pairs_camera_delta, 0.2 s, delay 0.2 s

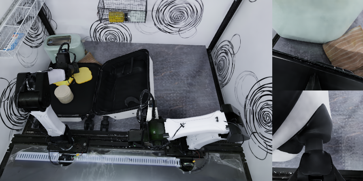R 66 129 771, -2 -28 96, 100 1 2, 42. L -407 -149 1013, -22 -28 93, 96 -23 16, 0. Camera 894, 2 -51 -86

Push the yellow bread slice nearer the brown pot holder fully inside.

R: position x=+7 y=-15 z=-4 rotation rx=+4.9 ry=+1.2 rz=+0.6 grip=-6 | L: position x=-2 y=+11 z=-2 rotation rx=-1.5 ry=-0.4 rz=-0.4 grip=+1
